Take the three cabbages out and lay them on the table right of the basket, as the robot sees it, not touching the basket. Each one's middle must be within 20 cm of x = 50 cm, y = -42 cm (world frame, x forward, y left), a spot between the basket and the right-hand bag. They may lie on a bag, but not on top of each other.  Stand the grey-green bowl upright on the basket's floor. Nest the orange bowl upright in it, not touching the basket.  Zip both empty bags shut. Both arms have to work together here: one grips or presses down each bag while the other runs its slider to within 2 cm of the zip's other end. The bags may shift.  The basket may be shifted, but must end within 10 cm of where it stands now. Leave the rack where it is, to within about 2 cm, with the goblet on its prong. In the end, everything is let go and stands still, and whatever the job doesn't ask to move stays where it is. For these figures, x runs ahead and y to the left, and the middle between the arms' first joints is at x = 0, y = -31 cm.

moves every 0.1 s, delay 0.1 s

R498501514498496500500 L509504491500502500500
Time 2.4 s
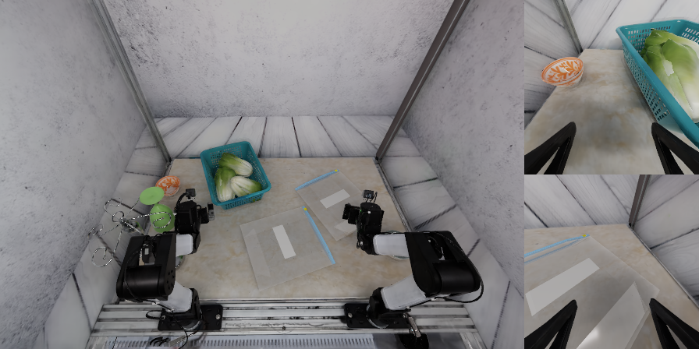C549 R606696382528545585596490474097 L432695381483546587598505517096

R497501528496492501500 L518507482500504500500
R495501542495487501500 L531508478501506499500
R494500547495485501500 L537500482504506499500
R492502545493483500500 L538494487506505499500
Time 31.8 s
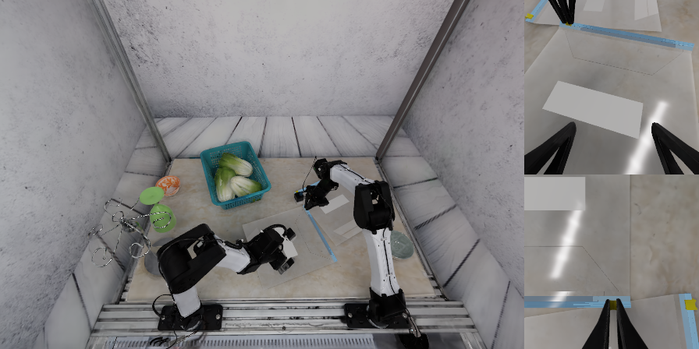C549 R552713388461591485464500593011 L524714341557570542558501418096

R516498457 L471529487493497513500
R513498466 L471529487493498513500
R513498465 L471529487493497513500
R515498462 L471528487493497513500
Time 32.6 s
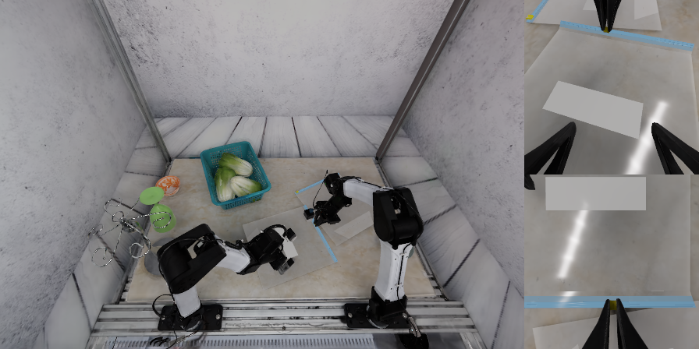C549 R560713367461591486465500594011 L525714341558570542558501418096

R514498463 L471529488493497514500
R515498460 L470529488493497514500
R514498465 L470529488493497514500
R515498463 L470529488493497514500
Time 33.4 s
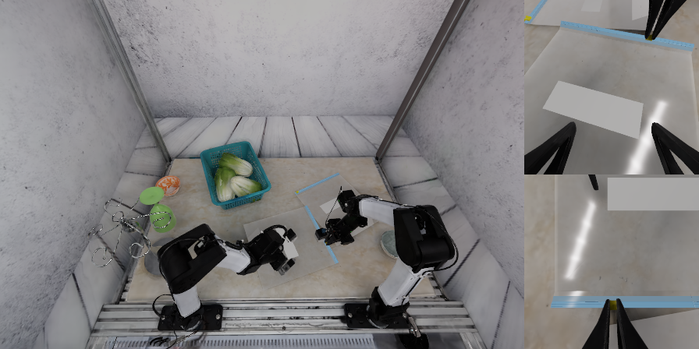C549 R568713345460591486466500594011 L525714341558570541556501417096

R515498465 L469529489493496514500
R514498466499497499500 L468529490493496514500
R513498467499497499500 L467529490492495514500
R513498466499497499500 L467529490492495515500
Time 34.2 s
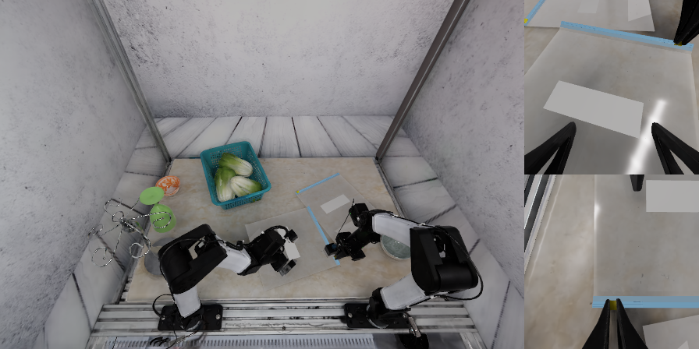C549 R573713333459590486467499594011 L526713340560569540555501417096

R508499479499496499500 L465530491492494515500
R508499480499497499500 L465530491493494515500
R508499480499497499500 L465530491493494515500
R508500480499497498500 L465530492493494515500
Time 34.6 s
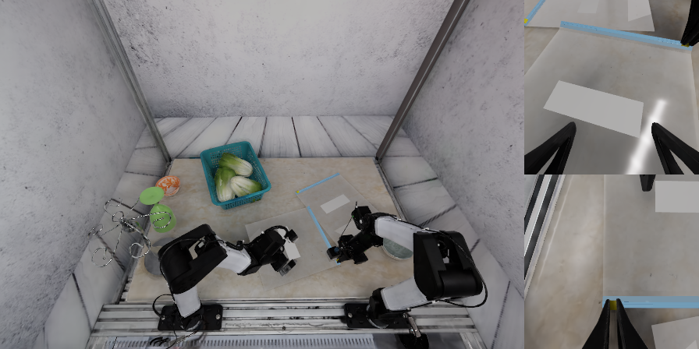C549 R574712330459590487467499594011 L526713340560569540555501416096

R507500481499496498500 L464530492492494515500
R506500483498496498500 L464530492492494515500
R505500485498496499500 L463530493493494515500
R505501485498496499500 L463530493493494515500
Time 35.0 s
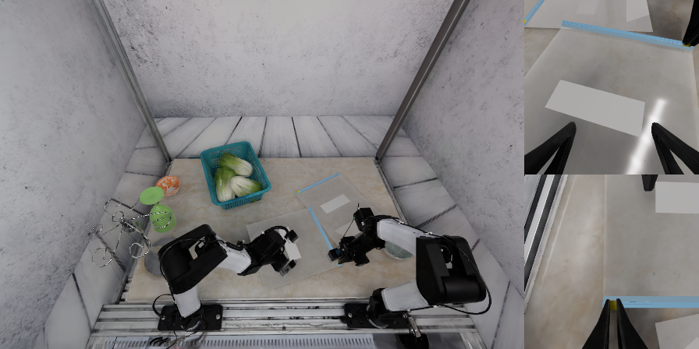C549 R575712330459590488467498594011 L527713340560569540554501416096

R505500485498496498500 L463531493493494515500
R505500485497496498500 L463530493492493515500
R504500486497496499500 L463530493493493515500
R503501488497496499500 L463531493493493516500
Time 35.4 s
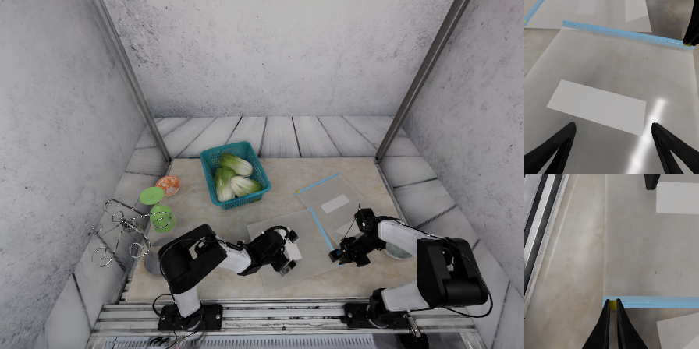C549 R576712329460591488466497594011 L527713339561569539554501416096

R502501488497497499500 L462531494493493516500
R501501489496498499500 L462531494493492516500
R500501490496498500500 L462531494493492516500
R500501492496499500500 L462531494493492516500
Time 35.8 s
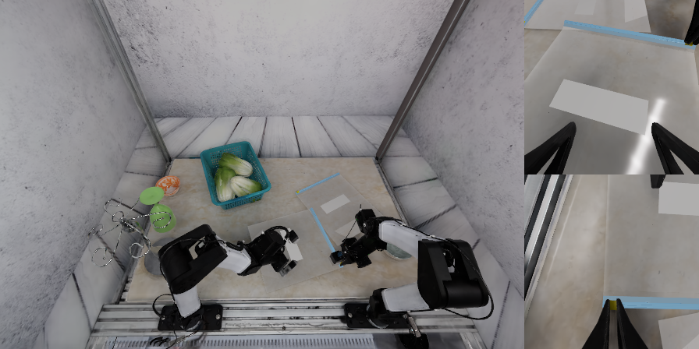C549 R576712328461591488464497593011 L527713339561569539554501416096

R500501493497500500500 L462531494493492516500
R500501494497500500500 L462530494493492516500
R500500495 L462530494493492515500
R500500496 L462530495493492515500
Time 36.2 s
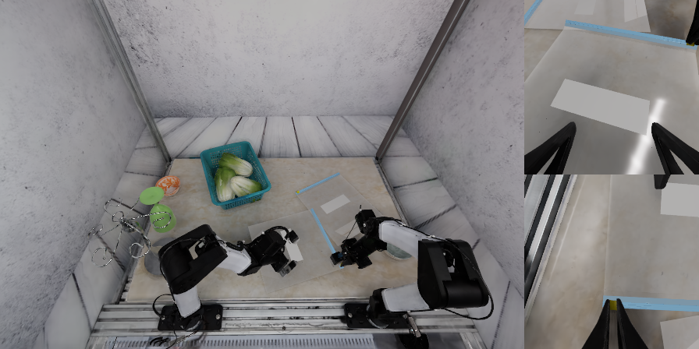C549 R576712327461591487464498593011 L527713339561569539553501415096

R500500496 L462530495493492515500
R500500497 L462530495493492515500
R500500497 L462530495493492516500
R500500497 L462530495493492516500
R499500498 L462530496493492516500
R500499501500500500518 L462530495493492516500
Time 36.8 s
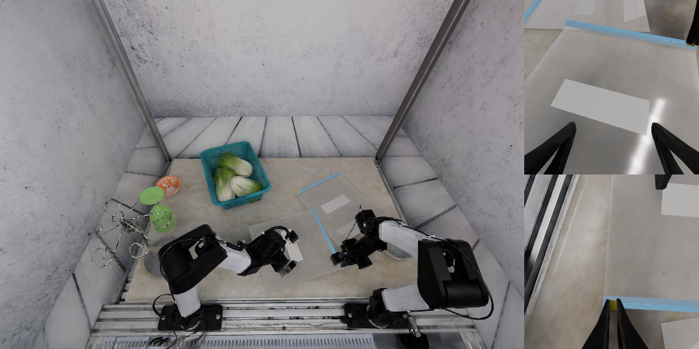C549 R576712326461591485463500593014 L527713339561569539553501415096

R500497504501500500518 L462530495493492516500
R500496508503501500512 L472520497495494511500
R498496521509503501500 L482511498496496507500
R497482528512503501500 L491502499498498503500
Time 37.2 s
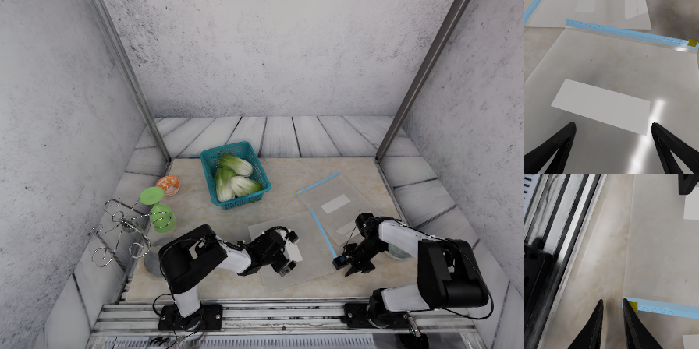C549 R577711319463589474460510591028 L527714339560570539553501416096

R497469531514504502500 L501493501500500499500
R497451534515504502500 L499477501
R497442533514504502500 L496460501
R497454528512506501500 L486452495
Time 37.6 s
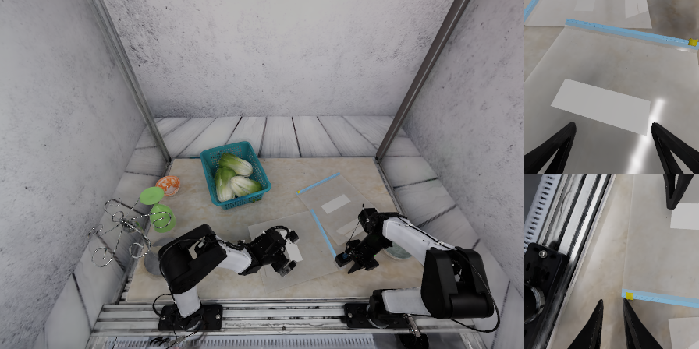C549 R578697322463590478460506591028 L524712337557574536553501415096

R498471523511508501500 L482443492502499496500
R500484520510510500500 L481440492505498494500
R499490525511509500500 L486455496505498494500
R508485531515515498500 L487463504504500497500
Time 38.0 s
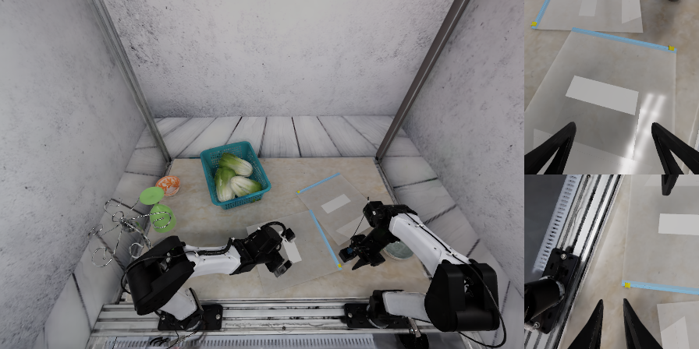C549 R578692319464590475462510592028 L519701333557574536553500415096

R516479535518522496500 L490465512503501500500
R523480537520525494515 L488456524504503500500
R526483536519524494515 L488444536506505498500
R528488535518522494508 L485442539507507498500
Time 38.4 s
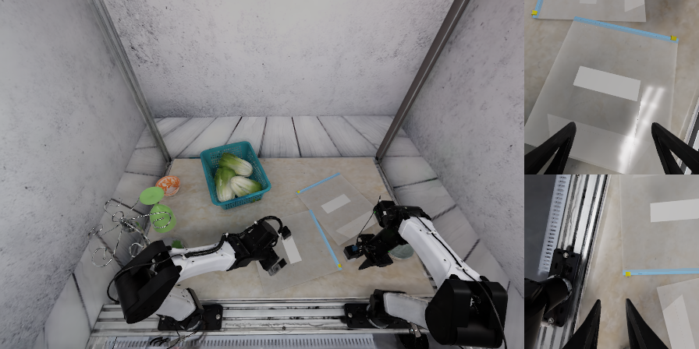C549 R585688319466593487480507598042 L513696339551580532552500415096

R521491535517517495500 L489454526507507498500
R522492536518516494500 L488461523507509499500
R526493537518517493500 L484465526506509500500
R532493538519520493500 L480462537506509501500
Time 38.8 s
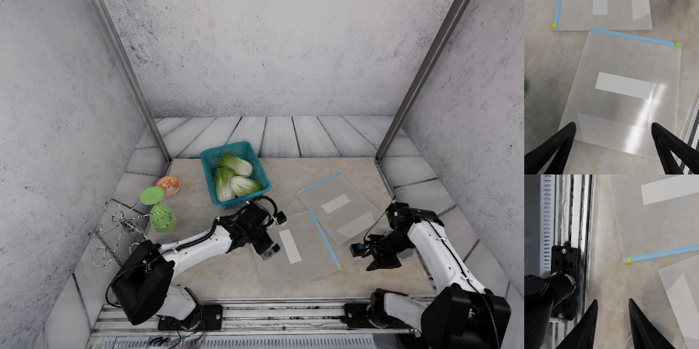C549 R591687319468595492493506600042 L507690347549582527547501412096

R527493538519517493500 L486465533508507499500
R528494538520516492500 L486467530507509500500
R531494538520517491500 L482470529507510501500
R538495539520520490500 L479467538507510502500
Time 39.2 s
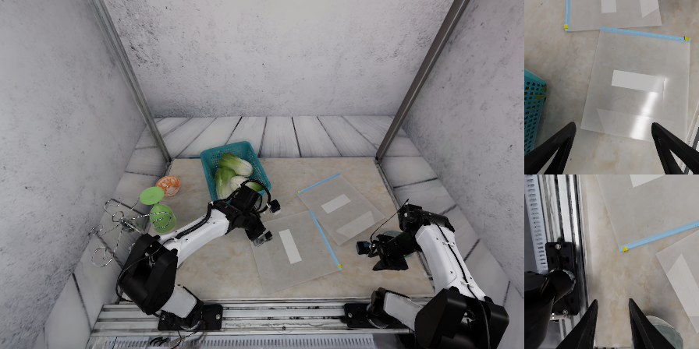C549 R596687320471596498504504600042 L502687354547585523542501409096

R533496539520517491500 L483468532508508501500
R535497540520516490500 L483469530508509501500
R537497539520517489500 L481471530507509502500
R542497539520519488500 L477470537507509503500
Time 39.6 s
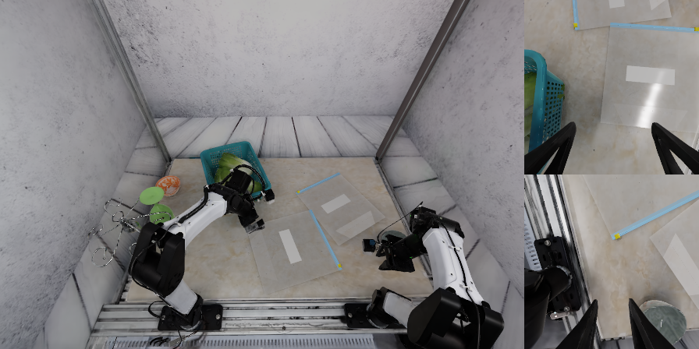C549 R602687320475597504517500599042 L496683364544587520536503407096

R538496538520516488500 L480472531507507502500
R540496538520517487500 L480472529507508502500
R543496538520518487500 L479472529506509502500
R548495538520520486500 L476471537507509503500
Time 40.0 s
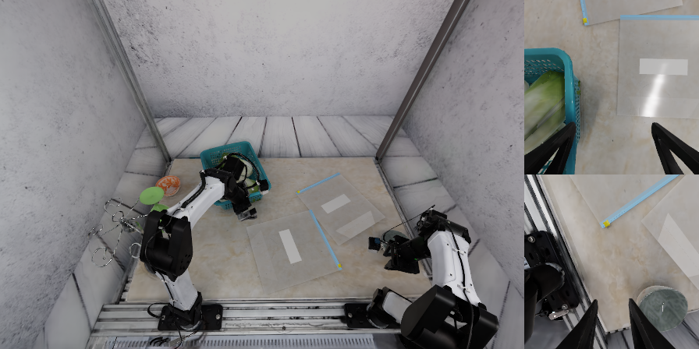C549 R608688321480597510529497596042 L489681374541590517530504405096

R543494538519517486500 L478474530507507502500
R544494537519517486500 L478475527506507503500
R545494536519517486500 L477475528506507503500
R550494535519520485500 L473474536507507504500
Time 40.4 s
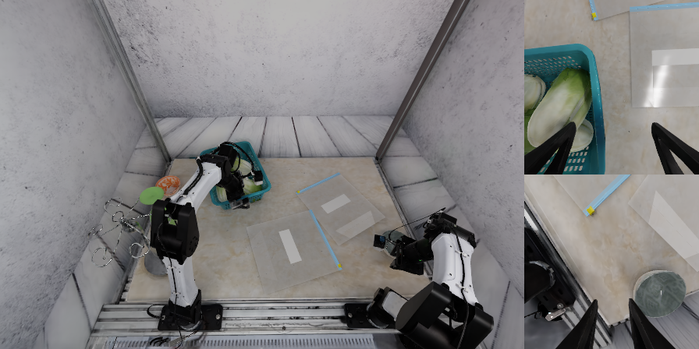C549 R615689322487598515542492590042 L482678386538591514524505403096

R545492536519516485500 L475477528506505503500
R541491535518514486500 L476481525506504502500
R538491534517512487500 L478483523505503502500
R537490533517511488500 L479483526506502501500
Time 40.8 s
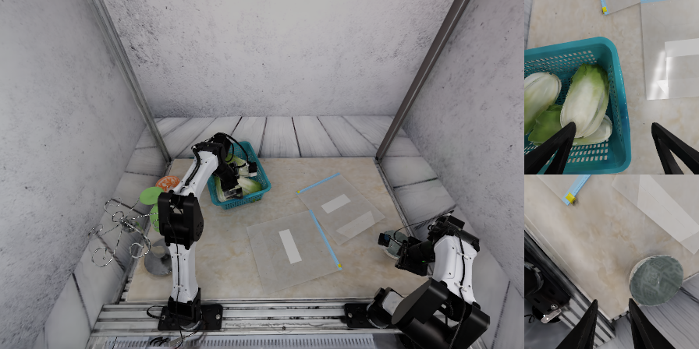C549 R619690323492598518548488587042 L477677393536592512520505402096

R535490533517510488500 L479483525506501500500
R533490532516509488500 L481483519506501500500
R531490532516508488500 L486481513506501500500
R530489531516508489500 L490483511507501500500
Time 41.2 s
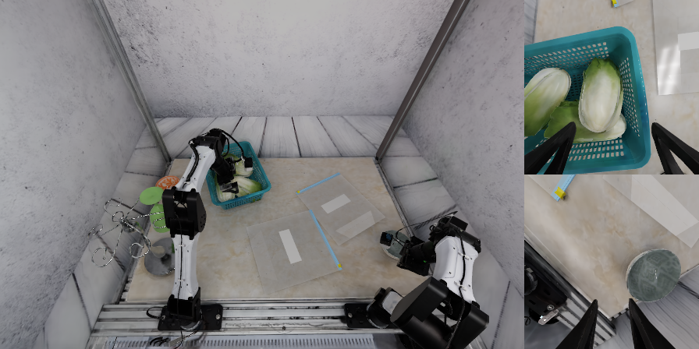C549 R621690323494598519551487585042 L472678400535593512519506402096

R529489531516508489500 L492484510507500499500
R529489531515507489500 L491486512507500499500
R528489531515507489500 L490486515507499499500
R527489530515506489500 L490486516508499499500
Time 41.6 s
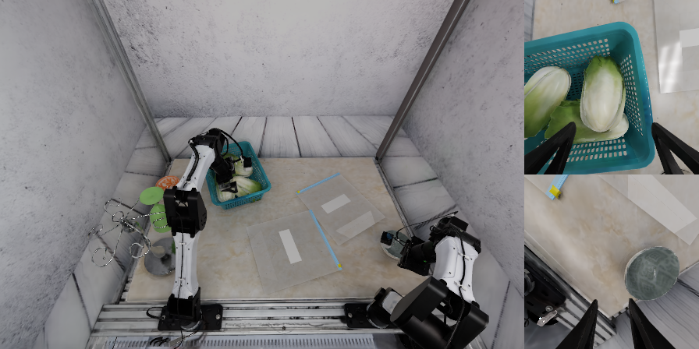C549 R623690325496598521554484583042 L471680401535593511519505402096

R525489528514504490500 L491485514508499499500
R521490524512502491500 L492484512508499499500
R518491521510500492500 L493482511508500499500
R515492517509500493500 L494481510508500499500
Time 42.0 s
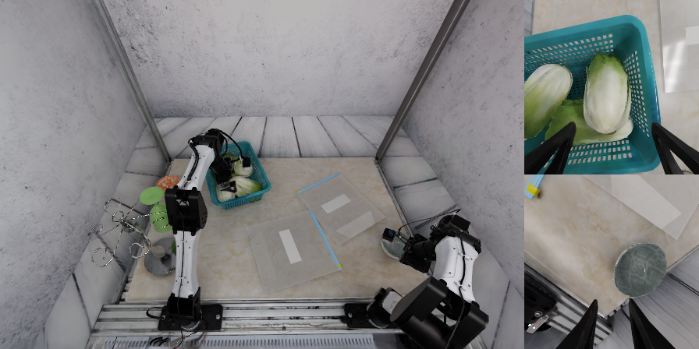C549 R626689328500596527556477580042 L471681402535593511518505402096

R512493514507499494500 L494480509508499499500
R509494510505499496500 L494480508508499499500
R506495507503499497500 L494480508508499499500
R504496504 L495480507507499499500
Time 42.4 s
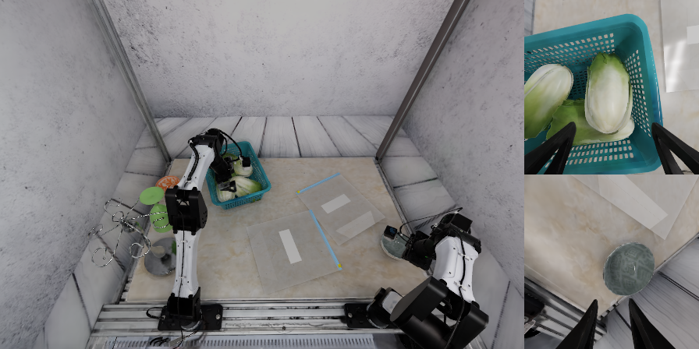C549 R628688330503595531555472579042 L470681403535593511519505402096

R502497502 L497481506507500499500
L499483505506500499500
L501487502504500499500
L501489501503500499500
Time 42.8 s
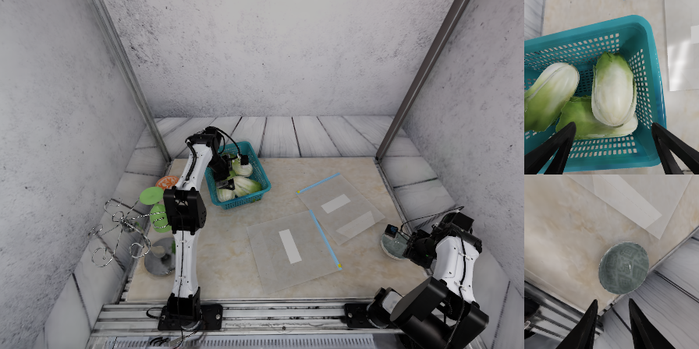C549 R629687331504595532555471578042 L469678404535592515519509402096

L501491501
R499501499 L501495500
R499501499
hold
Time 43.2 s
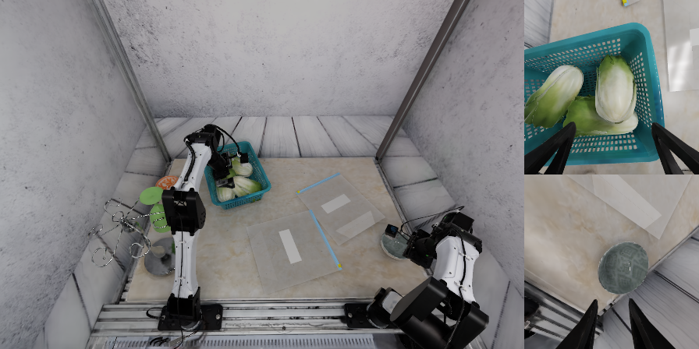C549 R629687331504595532554471579042 L469675405536592518519512403096

L500504499
L500505499
L500505499
L500504499
L500504499
L500504499
L500504499
L500504499
L500504499
L500504499
L500504499
L500504499
L500504500
R493502498 L502509500
R486504496 L504514500
R485514497 L507520502
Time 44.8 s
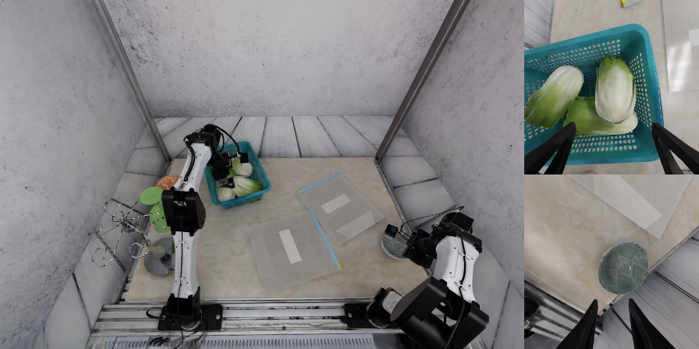C549 R628687332504594533553470579042 L469678403536592515519508402096

R486525498 L509517507
R493532500499503501500 L511512511505499499500
R500531504500503499500 L513508512506500499500
R504521505501503498500 L512502511506500499500
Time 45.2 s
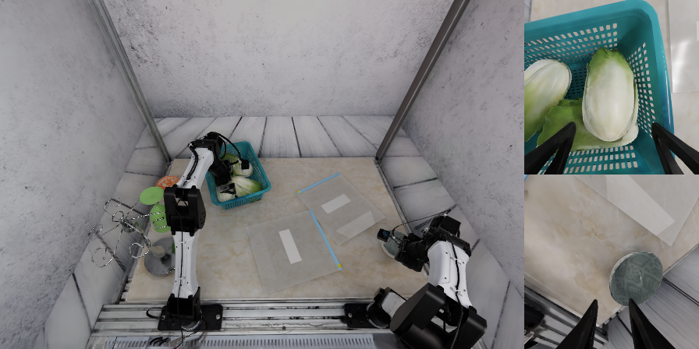C549 R623696330502595531554473580042 L470687404536592513520506402096

R504518506501503498500 L511500510506500499500
R504516506501502498500 L509501509505500500500
R502518504 L509504507503500500500
R502517503 L509502506503500500500
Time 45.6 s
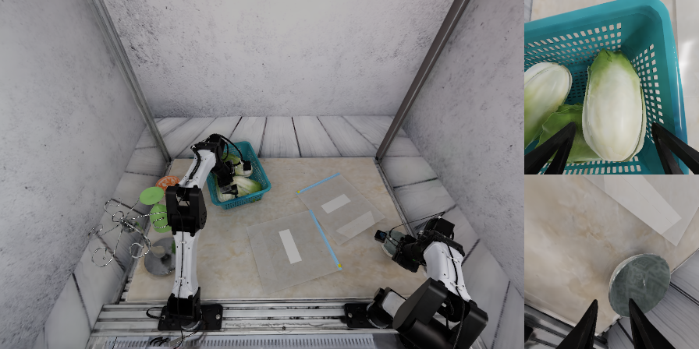C549 R624700332503595531554472580042 L471688405536592515520508402096

R501512502 L508502505
R501511502 L508505505
R500511501 L508507504
R499514500 L509510504
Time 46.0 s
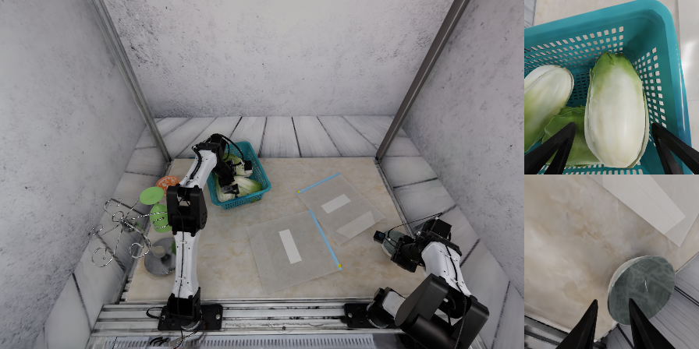C549 R625702333504595532554471579042 L472689406536592516520509402096

R499513500 L509510504
R499510500 L507507505
R500507500 L506505505
R499506499 L505505504
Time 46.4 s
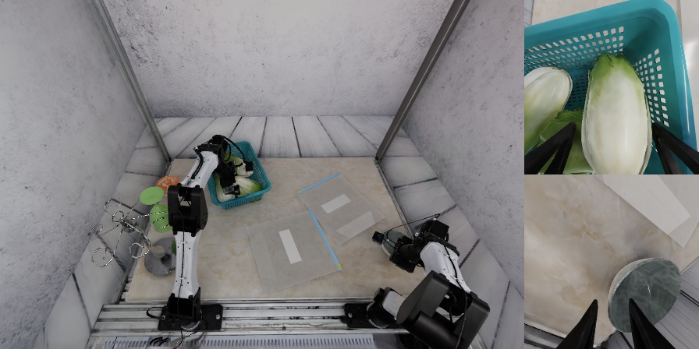C549 R625703333504595532553471579042 L473690406537592516520509402096

R499507498 L505505503
R498507497499502500460 L505505502501500501460
R498507497499502500460 L505505502501500501460
R498505498499502500480 L504505502501500501460
